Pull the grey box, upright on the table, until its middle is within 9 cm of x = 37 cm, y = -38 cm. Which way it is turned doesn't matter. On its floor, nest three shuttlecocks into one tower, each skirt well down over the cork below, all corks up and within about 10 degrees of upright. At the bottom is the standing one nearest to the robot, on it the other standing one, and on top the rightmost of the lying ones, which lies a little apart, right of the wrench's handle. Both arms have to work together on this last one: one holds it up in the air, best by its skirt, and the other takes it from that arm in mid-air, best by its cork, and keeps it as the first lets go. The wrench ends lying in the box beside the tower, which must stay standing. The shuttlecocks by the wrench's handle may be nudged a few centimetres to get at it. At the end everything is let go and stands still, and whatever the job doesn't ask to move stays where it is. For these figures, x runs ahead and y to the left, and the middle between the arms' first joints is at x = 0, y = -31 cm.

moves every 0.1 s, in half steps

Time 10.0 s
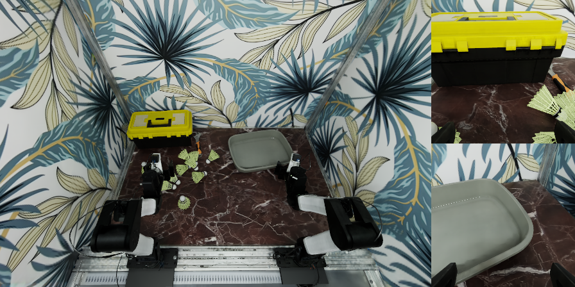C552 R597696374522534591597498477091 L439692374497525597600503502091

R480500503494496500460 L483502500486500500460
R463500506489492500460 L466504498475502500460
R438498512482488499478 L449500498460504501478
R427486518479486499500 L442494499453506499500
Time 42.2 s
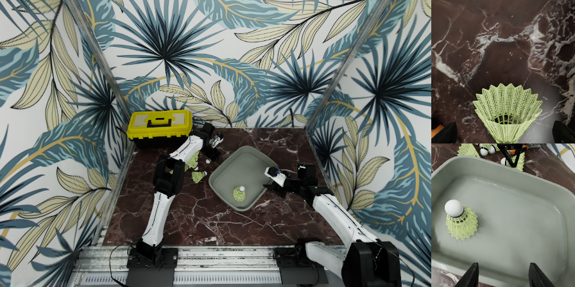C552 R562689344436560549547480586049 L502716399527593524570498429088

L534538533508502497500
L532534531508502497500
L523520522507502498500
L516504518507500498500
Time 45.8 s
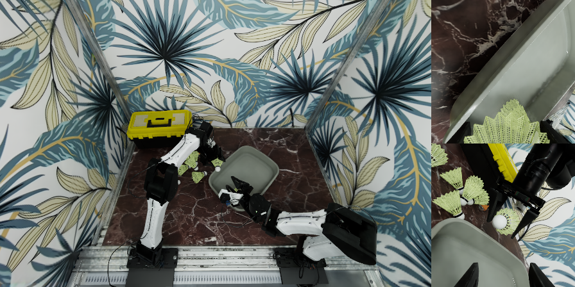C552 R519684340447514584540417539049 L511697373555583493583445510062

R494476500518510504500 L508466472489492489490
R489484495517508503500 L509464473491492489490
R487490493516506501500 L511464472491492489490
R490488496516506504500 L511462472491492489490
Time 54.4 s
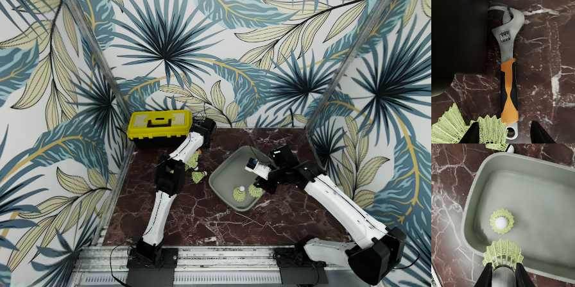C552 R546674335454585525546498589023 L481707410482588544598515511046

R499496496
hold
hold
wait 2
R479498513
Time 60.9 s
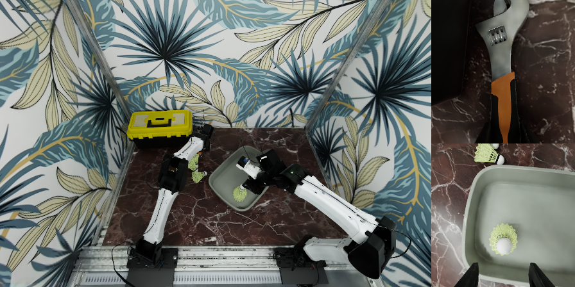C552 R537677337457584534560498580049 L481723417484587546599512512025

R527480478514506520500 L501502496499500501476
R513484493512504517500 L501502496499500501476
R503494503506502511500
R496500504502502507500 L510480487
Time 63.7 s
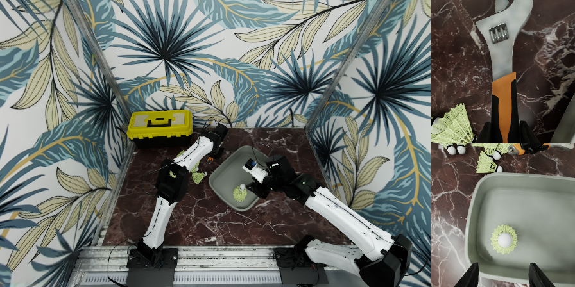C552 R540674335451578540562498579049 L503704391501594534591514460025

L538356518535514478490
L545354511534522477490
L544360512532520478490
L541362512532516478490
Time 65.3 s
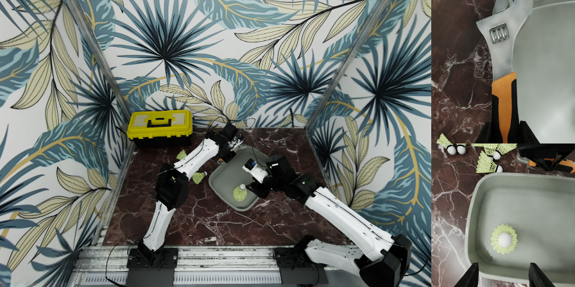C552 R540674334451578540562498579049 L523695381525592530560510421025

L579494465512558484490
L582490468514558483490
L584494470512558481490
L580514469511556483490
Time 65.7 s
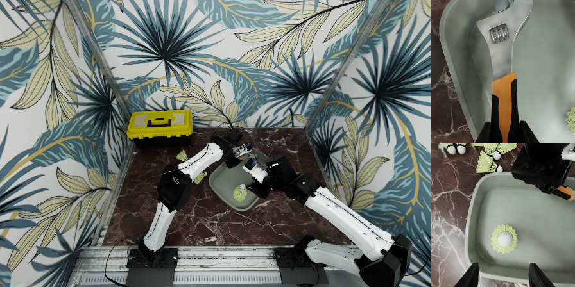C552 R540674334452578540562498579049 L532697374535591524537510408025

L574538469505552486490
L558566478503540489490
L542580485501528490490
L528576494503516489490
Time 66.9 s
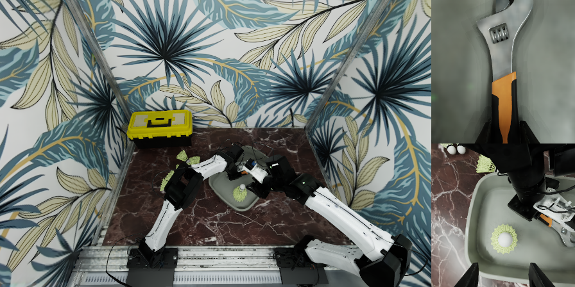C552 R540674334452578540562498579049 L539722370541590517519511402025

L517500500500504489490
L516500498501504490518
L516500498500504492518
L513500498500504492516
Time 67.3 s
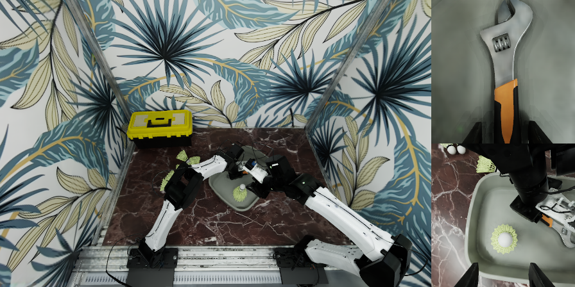C552 R540674334452578540562498579049 L541721371545587518518511402042

L501506493
L496510490
L490512490496500504500
L484490490496498504500
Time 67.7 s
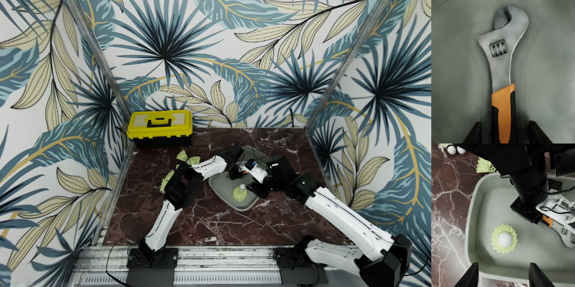C552 R540674334452578540562498579049 L542721371547587517517510402042

L481466490
L476436488497498503508
L469408486499498501508
L474398489
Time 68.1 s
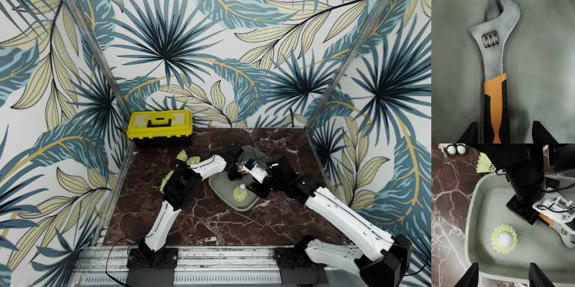C552 R540674334452578540562498579049 L539718368544588515517508402049

L473386485499498496500
L469390484496498496500
L466402484493498499500
L467406485494496497500
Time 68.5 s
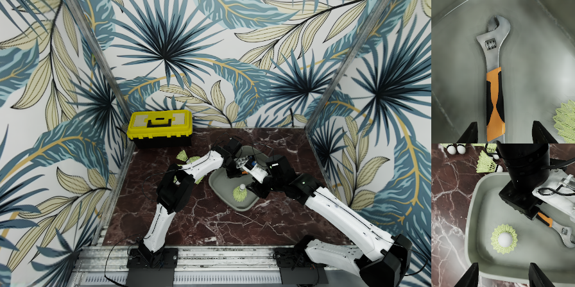C552 R540674334452578540562498579049 L536707366545588512517505402049

L470412485494496497500
L471420483494498497500
L476426488496498496500
L479432490496496496500
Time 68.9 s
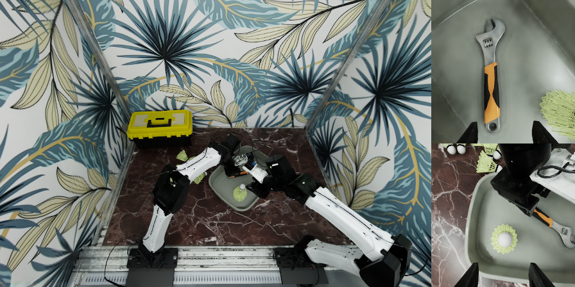C552 R540674334452578540562498579049 L534700363546589509517501401049

L482442493
L486444495
L486442495
L486438497501496496500
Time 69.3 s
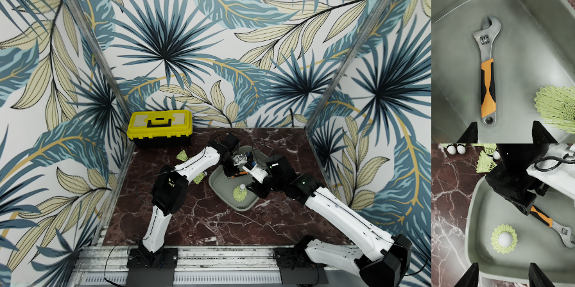C552 R540674334452578540562498579049 L533699362545589507517499401049

L486436497503496494500
L484436499503496494500
L484442499503496494500
L487448502501496496500
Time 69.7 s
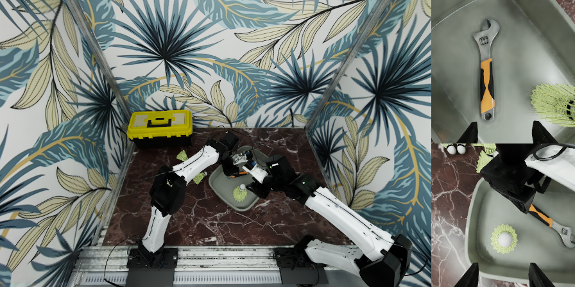C552 R540674334452578540562498579049 L532696361546589506517498401049

L490454502504496496500
L492456503504496496500
L492460503503496497500
L492460503503496497500
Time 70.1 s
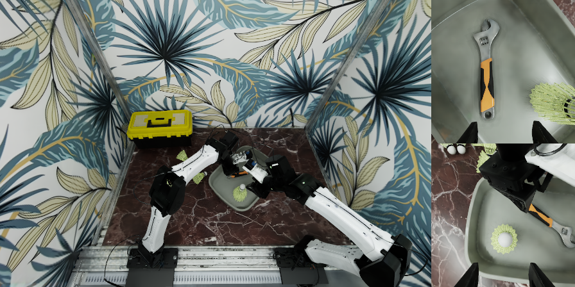C552 R540674334452578540562498579049 L532695361546589506517498401049

L492462503504496496500
L494470503
L496484501
hold
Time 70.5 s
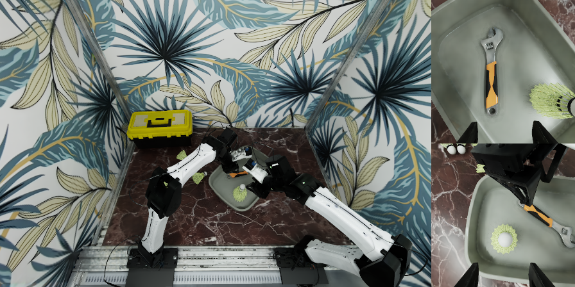C552 R540674334452578540562498579049 L531689362548587509518500402049

L500512500
L500512500
L501510501
L501510501
L501510501
L501510501
L501510501
L501510501
L501510501
L501510501
L501508501
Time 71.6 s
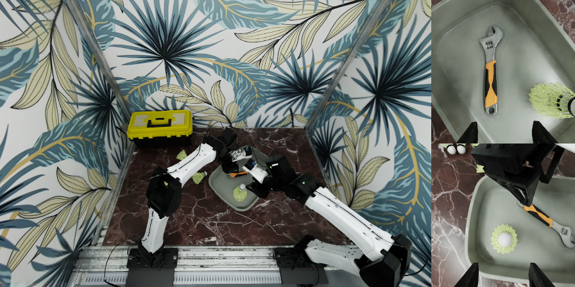C552 R540674334452578540562498579049 L531689362548587509519499402049

L500506500
hold
hold
hold
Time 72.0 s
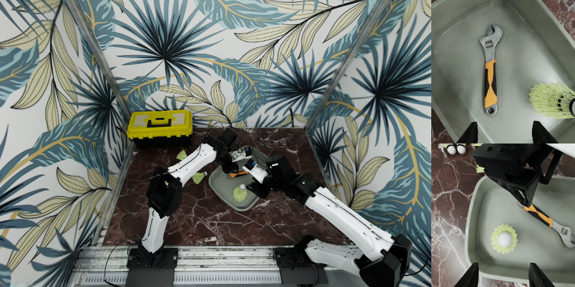C552 R540674334452578540562498579049 L531690362548588508519499402049

hold
hold
hold
hold
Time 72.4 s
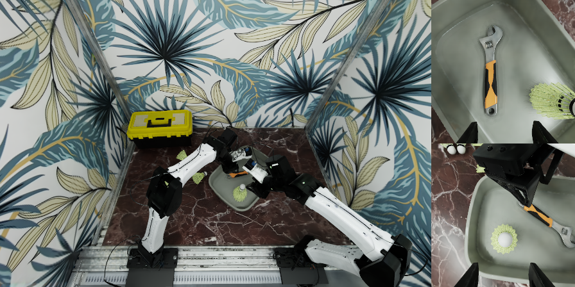C552 R540674334452578540562498579049 L531690362548587508519499402049

done
